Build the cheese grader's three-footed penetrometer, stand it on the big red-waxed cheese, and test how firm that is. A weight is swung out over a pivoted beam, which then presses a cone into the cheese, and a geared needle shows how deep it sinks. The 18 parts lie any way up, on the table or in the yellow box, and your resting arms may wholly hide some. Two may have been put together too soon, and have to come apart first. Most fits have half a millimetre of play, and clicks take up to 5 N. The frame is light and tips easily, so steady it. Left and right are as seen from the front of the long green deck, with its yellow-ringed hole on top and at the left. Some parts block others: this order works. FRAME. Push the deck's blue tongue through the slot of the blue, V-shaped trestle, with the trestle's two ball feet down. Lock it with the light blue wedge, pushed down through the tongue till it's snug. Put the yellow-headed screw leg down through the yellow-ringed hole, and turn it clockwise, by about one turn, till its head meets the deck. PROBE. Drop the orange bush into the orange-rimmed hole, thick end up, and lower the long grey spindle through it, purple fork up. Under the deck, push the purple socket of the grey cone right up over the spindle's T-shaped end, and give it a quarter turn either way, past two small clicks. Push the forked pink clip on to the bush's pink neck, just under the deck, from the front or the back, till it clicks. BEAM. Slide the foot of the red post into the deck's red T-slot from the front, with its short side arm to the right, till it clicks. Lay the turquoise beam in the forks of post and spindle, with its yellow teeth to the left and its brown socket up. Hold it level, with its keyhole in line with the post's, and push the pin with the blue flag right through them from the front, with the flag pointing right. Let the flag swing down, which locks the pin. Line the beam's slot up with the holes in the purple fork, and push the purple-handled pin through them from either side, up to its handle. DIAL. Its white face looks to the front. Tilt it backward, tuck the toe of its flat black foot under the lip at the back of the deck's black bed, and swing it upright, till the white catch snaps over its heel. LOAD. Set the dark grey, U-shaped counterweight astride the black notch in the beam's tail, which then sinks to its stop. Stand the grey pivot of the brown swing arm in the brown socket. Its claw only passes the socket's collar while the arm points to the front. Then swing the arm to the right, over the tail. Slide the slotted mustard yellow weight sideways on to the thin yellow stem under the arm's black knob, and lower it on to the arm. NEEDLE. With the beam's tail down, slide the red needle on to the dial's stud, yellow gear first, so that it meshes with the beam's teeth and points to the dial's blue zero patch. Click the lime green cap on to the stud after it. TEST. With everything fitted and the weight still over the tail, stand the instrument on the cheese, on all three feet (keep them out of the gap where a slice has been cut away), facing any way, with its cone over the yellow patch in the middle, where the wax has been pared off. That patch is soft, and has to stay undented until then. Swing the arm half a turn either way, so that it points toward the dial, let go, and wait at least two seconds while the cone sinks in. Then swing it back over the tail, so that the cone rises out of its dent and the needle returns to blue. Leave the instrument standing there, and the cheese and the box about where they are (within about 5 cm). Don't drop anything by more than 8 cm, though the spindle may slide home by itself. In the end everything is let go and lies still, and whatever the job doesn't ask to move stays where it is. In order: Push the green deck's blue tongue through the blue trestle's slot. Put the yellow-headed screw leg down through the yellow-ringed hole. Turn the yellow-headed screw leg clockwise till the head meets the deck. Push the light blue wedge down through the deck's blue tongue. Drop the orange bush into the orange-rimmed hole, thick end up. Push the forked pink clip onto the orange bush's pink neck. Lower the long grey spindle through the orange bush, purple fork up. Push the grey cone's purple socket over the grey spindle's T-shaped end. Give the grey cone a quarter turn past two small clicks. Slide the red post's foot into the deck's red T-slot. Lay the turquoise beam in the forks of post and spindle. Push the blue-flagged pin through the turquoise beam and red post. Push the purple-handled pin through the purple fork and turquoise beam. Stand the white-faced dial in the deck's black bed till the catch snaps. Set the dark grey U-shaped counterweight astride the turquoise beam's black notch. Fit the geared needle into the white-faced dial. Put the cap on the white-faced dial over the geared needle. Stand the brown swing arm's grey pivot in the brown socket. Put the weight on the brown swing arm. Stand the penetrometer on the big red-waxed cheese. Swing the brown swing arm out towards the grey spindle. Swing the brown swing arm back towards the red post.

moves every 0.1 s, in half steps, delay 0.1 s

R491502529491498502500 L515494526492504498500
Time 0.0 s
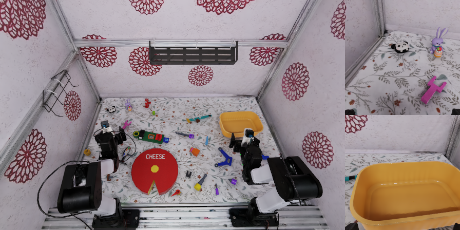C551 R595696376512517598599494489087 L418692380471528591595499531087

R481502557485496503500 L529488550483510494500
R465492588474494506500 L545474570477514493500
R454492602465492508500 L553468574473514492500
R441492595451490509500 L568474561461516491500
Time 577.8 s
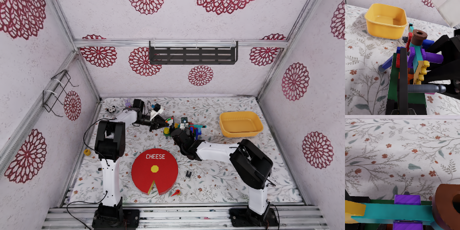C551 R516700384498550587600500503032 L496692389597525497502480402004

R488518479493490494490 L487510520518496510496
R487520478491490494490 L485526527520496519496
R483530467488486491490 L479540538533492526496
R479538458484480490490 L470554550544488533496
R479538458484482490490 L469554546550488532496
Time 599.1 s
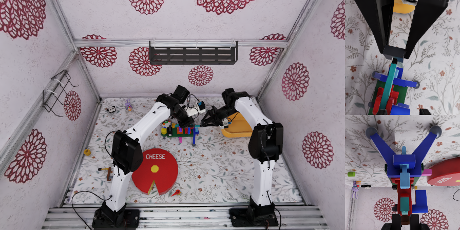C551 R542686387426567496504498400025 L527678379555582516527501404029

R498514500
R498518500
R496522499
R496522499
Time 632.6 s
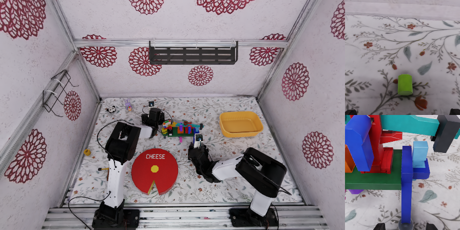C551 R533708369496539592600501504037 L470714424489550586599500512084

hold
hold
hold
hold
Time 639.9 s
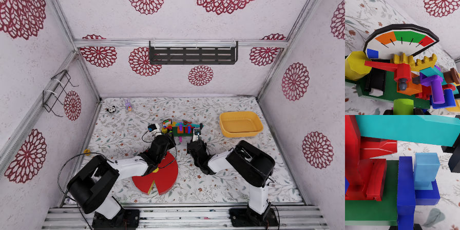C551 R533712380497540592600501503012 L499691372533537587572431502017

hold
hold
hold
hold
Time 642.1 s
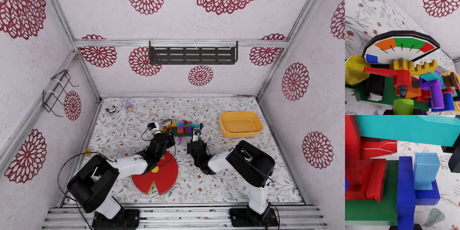C551 R533712380497540592600501503012 L499690373534537586571430502017

hold
L500500502
L497500503
L499500506
L501500506
L502500509
L502500509
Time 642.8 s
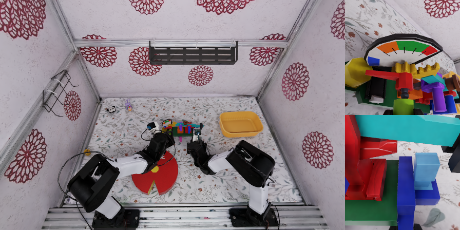C551 R533712380497540592600501503012 L498691374534537586571430503017

L501498506
hold
hold
hold
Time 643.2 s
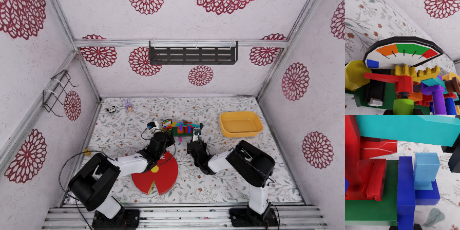C551 R533712380497540592600501503012 L498691375534537586571430503017

R500500498 L501500504501502502490
L501498506
R493504494498496500490 L497492512504498501490
R486508491497492497490 L492488515504496499490
R481510485497488497490 L491482522507494497490
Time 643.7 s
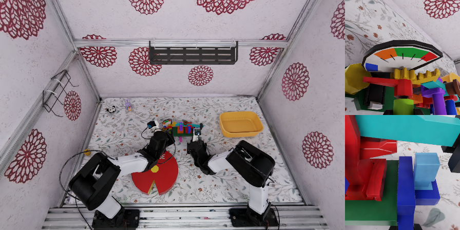C551 R533712380497540592600501503012 L498690376534537586572430502017

R477514482495484497490 L487476528509492498490
R477514482495484497490 L488476526509492498490
R477512484495486497490 L489476520509492498490
R477512484495486497490 L487476522509492498490
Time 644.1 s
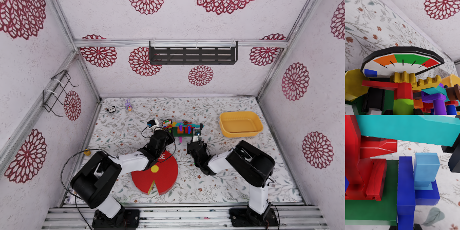C551 R533713379497539592600500503012 L498690378534537586572430502017

R482510490495490497490 L490482516507494497490
R487508493496492499490 L493486513504496499490
R493506496496496499490 L496490509
R497504497498498500490 L499494506502498499490
R500500500500500500490 L501498502500500500490
R503500503500502500490 L502502499
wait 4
L502500500500500500526
L500500500500500500526
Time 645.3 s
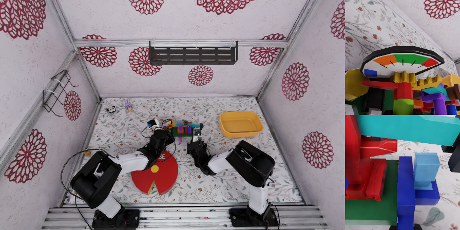C551 R533713379497539592600500503012 L498690378534538586572430502020

L500500500500500500519
hold
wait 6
R500500502500500500526
R500500502500500500526
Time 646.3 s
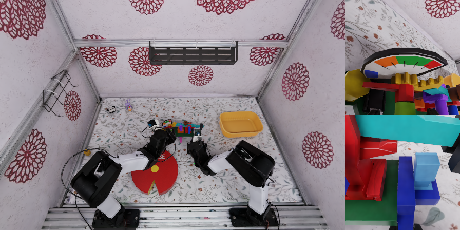C551 R533713379497540592600500503014 L498691378534538586572431502042

R498498501500500500520
R493490504505500505500
R492486506507500506500
R494486507507500506500
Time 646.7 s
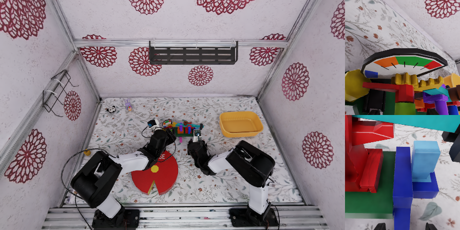C551 R534714379498542591600498503036 L498691378534538586572431502042

R494486507505500505500
R494488507505500505500
R495492505
R495492503
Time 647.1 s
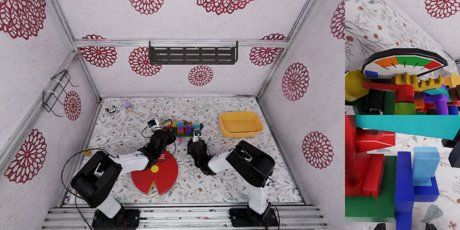C551 R533713379498540591600500503036 L498691378534538586572431502042

R498496501
hold
hold
hold
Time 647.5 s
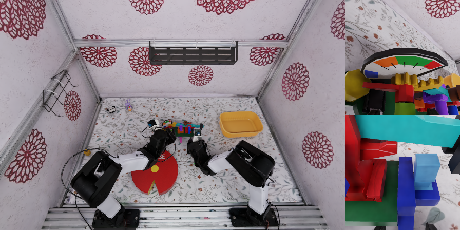C551 R533713380497539592600501503036 L498691378534538586572431502042

R500498492 L497496493
R500496484 L495494485
R503490470 L488486471
R504484456 L479488456
R508478446 L474498445495500503500
R513474445 L475506441493500504500
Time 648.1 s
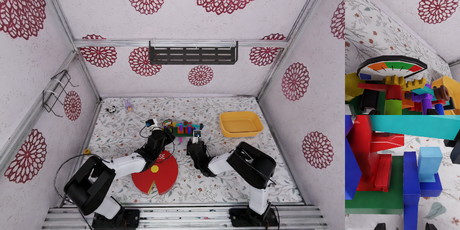C551 R532712376496539592600502504036 L497685375535534588570429500042

R517484461 L454528442487496522500
R518496473497504493500 L435546444483492537500
R520506484496504493500 L402568434477490556500
R518506486496502493500 L376584424469492571500
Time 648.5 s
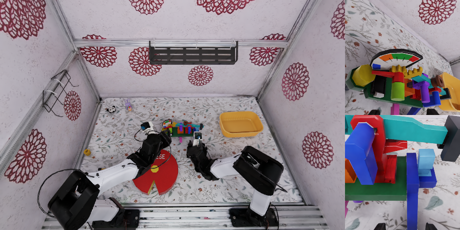C551 R532708372495538592600503504036 L491682367531536588574433501042

R515504487497502495500 L356594413462494577500
R515502487 L345600409457496580500
R511500490 L340606403449500577500
R505498495 L341612397444504571500
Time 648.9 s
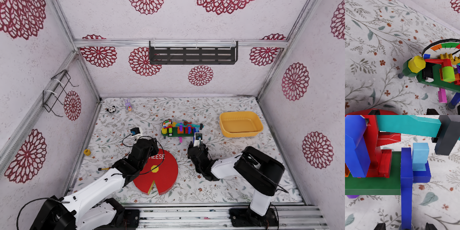C551 R533709371497540592600501503036 L472686357515551585590458510042

L346610393441510560500
L356608387439516550500
L365606384438522537500
L377604383438528527500
